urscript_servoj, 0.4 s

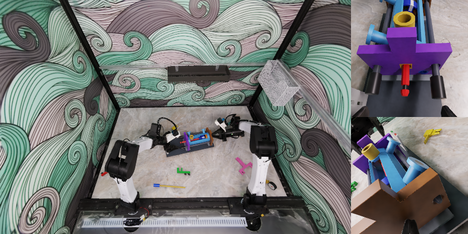R joints -4 129 85 -49 -70 -63, 409 -174 69, 5 93 -35, 86 -22 -46, 0. L joints -17 105 55 -3 45 45, 355 70 76, 21 -80 -56, -97 -23 -2, 78. Camera -114 61 905, 64 1 -77, -1 -100 -2
servoj([-0.0640, 2.2534, 1.4817, -0.8489, -1.2132, -1.0921]) # right
rq_move(255) # right
servoj([-0.2947, 1.8379, 0.9607, -0.0493, 0.7786, 0.7788]) # left
rq_move(45) # left

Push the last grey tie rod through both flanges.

servoj([-0.2846, 1.8826, 0.9597, -0.0079, 0.8312, 0.7834]) # left
